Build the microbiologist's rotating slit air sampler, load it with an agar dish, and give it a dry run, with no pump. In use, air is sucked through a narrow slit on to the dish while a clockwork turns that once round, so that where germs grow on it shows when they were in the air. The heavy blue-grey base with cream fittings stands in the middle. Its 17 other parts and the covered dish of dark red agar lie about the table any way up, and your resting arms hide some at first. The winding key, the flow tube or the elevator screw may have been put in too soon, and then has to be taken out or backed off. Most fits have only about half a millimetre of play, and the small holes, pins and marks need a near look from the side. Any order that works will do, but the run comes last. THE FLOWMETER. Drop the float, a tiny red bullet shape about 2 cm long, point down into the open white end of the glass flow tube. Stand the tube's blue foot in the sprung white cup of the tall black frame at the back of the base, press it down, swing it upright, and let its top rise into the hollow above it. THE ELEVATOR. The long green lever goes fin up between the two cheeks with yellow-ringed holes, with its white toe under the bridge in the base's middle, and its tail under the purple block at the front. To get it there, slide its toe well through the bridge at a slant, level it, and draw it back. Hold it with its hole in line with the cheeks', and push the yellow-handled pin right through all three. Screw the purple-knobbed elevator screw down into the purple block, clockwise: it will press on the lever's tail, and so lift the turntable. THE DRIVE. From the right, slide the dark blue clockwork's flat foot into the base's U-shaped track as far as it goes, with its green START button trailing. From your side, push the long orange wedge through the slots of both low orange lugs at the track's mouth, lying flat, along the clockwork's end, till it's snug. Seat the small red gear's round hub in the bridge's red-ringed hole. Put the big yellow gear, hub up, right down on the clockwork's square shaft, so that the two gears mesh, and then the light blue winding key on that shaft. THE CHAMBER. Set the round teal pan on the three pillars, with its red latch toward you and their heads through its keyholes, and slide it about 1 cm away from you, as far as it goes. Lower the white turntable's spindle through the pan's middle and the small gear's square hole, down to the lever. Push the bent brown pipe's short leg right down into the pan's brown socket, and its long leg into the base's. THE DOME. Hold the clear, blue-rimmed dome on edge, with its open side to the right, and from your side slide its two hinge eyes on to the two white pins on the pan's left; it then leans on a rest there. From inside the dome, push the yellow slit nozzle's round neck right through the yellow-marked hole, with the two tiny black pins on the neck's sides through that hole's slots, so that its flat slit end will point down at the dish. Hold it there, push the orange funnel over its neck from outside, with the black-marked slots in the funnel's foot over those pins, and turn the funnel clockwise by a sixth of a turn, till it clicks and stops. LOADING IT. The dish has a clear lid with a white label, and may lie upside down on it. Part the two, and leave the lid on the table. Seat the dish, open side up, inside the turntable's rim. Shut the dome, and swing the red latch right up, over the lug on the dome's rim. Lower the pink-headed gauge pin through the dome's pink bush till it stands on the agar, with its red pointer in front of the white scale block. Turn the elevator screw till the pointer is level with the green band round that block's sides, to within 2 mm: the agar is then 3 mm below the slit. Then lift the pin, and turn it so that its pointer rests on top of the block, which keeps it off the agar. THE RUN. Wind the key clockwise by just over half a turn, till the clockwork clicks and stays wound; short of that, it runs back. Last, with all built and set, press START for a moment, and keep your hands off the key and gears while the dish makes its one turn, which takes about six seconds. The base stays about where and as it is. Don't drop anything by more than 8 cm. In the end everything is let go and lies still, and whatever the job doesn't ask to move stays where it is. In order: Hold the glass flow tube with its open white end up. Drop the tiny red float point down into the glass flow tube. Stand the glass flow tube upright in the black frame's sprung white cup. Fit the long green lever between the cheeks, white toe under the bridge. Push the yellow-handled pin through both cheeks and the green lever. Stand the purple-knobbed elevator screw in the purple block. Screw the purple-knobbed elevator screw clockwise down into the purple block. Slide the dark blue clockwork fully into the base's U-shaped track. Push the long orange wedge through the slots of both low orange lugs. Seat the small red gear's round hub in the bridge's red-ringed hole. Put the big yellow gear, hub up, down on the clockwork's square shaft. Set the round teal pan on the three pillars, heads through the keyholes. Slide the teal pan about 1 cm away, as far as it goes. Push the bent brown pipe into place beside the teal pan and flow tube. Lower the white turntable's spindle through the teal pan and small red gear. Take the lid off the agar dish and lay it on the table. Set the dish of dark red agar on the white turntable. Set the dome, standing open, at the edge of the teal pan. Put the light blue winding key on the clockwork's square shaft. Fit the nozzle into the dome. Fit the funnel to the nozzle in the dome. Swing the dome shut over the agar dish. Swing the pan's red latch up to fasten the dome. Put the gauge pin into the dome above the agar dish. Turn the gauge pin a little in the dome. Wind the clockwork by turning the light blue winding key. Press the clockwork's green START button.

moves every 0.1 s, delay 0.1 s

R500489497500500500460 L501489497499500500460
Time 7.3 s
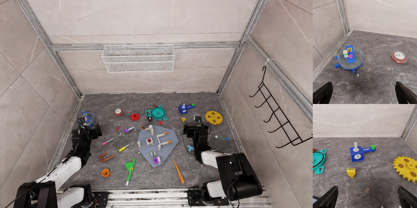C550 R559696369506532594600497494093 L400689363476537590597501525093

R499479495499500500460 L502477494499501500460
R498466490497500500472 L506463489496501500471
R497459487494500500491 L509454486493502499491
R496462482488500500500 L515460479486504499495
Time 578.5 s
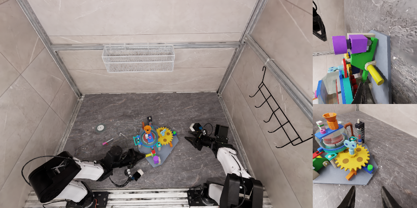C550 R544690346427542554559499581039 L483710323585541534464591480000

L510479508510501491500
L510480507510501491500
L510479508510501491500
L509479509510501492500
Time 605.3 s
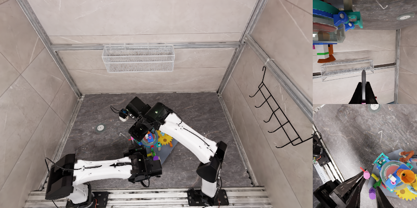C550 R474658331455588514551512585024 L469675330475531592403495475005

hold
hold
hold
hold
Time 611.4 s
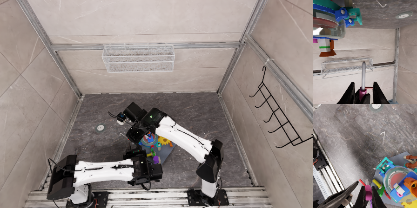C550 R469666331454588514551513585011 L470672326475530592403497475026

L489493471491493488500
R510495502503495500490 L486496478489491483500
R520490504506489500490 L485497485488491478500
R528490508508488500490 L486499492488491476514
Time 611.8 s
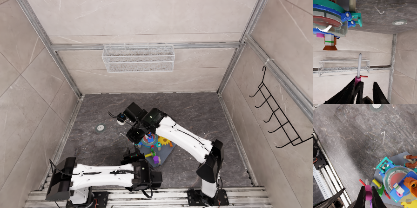C550 R470666331455588514550512586011 L468670320476537590404506472026

R530490513508488500490 L488503496488491476514
R528496513507489500490 L490510499487491476508
R525501513507490500490 L493515500487492477500
R521505512506491499490 L496515500487493476500
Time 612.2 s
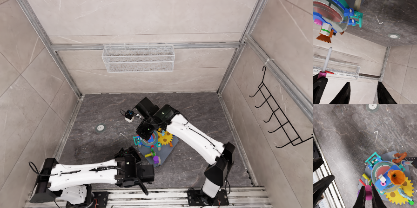C550 R481663335454587516543506590011 L463668320479549584411527462039

R516502512506491501490 L499514501487493476500
R510500513506493502490 L501514501487494475500
R509502513506494502490 L502514501487494475500
R505503512505495502490 L501514501488495476500
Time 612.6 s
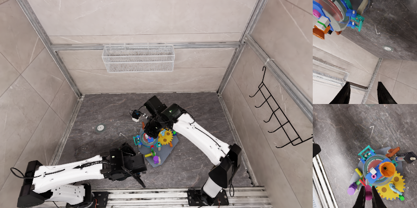C550 R488665339454587517539502592011 L459670322484561578423542452039

R502503512504496502490 L501512502489495476500
R499503510503497502490 L504512502489496478500
R498505508503497502490 L507510502490497478500
R498506506502498502490 L510510502490498479500
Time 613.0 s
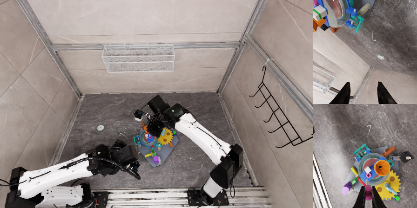C550 R490667341454587518537500593011 L454672324491569572437552442039

R498505506502498502490 L510510502491499479500
R497502506502498503490 L510509502491499479500
R496501505502498503490 L511508502492499478500
R496501504502498503490 L512506503492499478500
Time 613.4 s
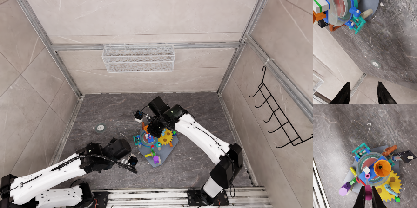C550 R491670342455587518536500593011 L451675325498574567450557435039

R496501504502499502490 L513506503492499478500
R497501504502499502490 L513505504492500477500
R497501504502499502490 L514505504492500477500
R497502503 L514504504493500477500
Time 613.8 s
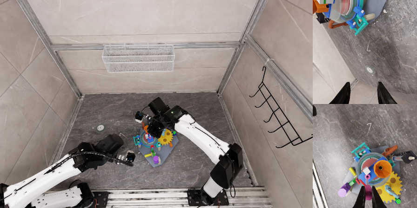C550 R491671342454587518536500593011 L449677327506578562465560428039

R497501503 L515502504493501476500
R497501503 L515502504494501476500
R497500503 L515500505494501476500
R497499503 L516500505495501476500
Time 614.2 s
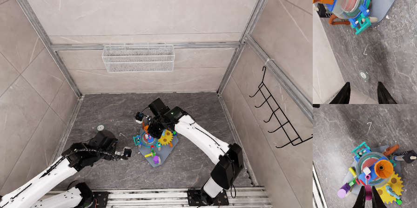C550 R491672341454587518536500593011 L446679329515580558480560423039

R497498504 L516499506495501476500
R497498504 L516499507495501476500
R497498503 L516497507495500475500
R498499503 L515496508496500475500
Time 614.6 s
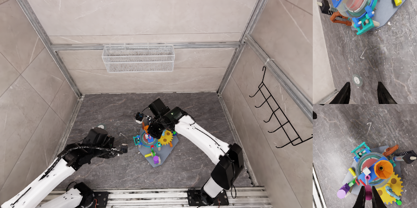C550 R491673342454587518536499593011 L444682330525580555494558419039

R498499502 L515495508496500474500
L514494508496500474500
L515494508496500474500
L516493509497501473500
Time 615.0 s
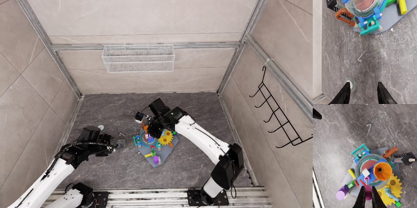C550 R490672342453586519535499594011 L442684332534578553509553416039

L517491509497501471500
L514491511497500470500
L512491512497499469500
L510492514496499468500
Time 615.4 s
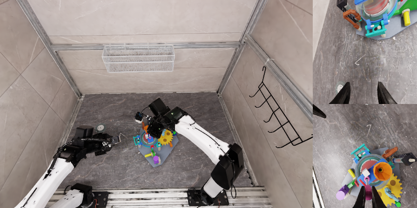C550 R490672342453586519535499594011 L441685335545572552526545415039

L510493514496499468500
L509491516496499466500
L508488516497499464500
L504490518497498463500
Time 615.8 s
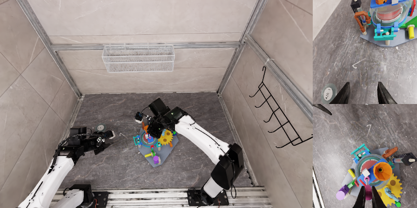C550 R490672342453586519535499594011 L438688339557563552544530415039

L501492518496497464500
L499499513495497470500
L499503508495498476500
L503498505498501483500
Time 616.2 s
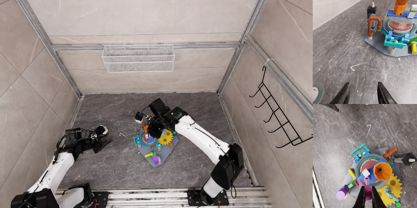C550 R490672342453586519535499594011 L433692343566552554560508420039

L507492503501503487500
L510488503504505491500
L509488502504505492500
L509490501503505493500
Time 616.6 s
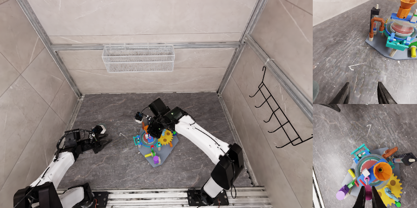C550 R490672342453586519535499594011 L433693344568549555562501422039

L509490501503505493500
L507492501502504494500
L506494500502503495500
L504495500501502497500
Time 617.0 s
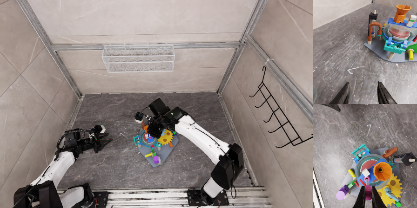C550 R490672342453586519535499594011 L434691344571545554560500420039

L502497499
L501500499
hold
hold
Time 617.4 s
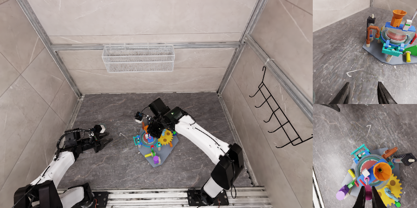C550 R490672342452586519535499594011 L435690344573542553559499419039

hold
R501502500499500500490
R501504501
R501505500
R500507500
R499509499
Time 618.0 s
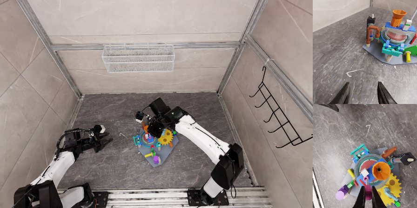C550 R490672343452586519535499593011 L435690344573542553559499419039

R499510499
R500512499
R500514498
R500512498
R500509498
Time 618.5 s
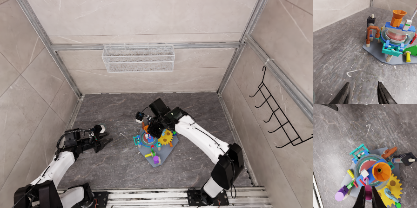C550 R490673343452586519535499593011 L435690344573542553559499419039

R500507499
R500507498
R500507498
R500507498
R500506499
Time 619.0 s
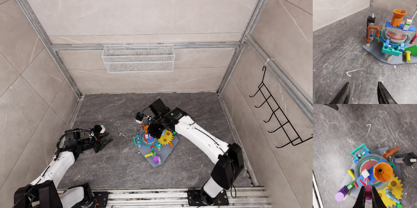C550 R490674343452586518535500594011 L435690344573543553559499419039

R500503500
hold
R500503500
R500505500
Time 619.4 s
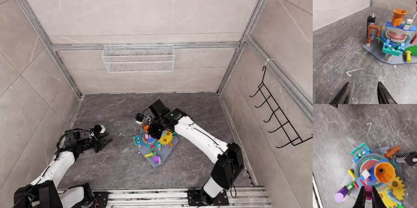C550 R490676343452586518535500594011 L435690344573543553559499419039

R500506500
R500506500
R500506500
R500505500
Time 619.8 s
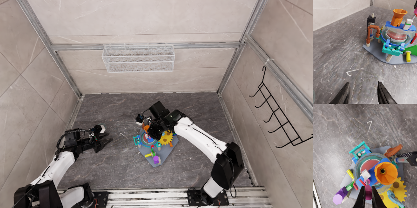C550 R490678343453586518535500594011 L435690344573543553559499419039

R500504500
R500504500
R500504500
R500505500
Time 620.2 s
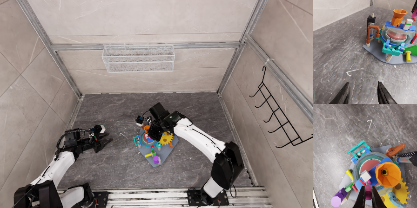C550 R490681343453586518535500594011 L435690344573543553559499419039

R500505500
R500504500
hold
hold
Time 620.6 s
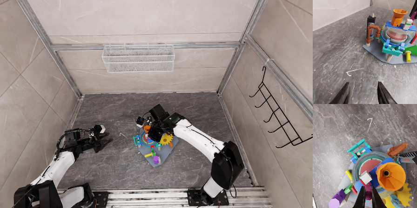C550 R490683343453586518535500594011 L435690344573543553559499419039

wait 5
R500499500500500500514
R500499500500500500507
R500499500500500500505
hold
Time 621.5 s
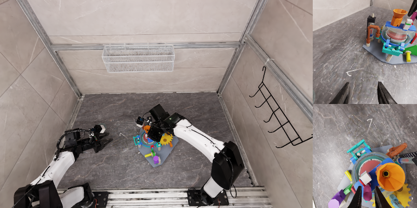C550 R490683343452586518535500594019 L435691344573543553559499419039

hold
hold
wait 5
R500499499499500500489
R500499499499500500489
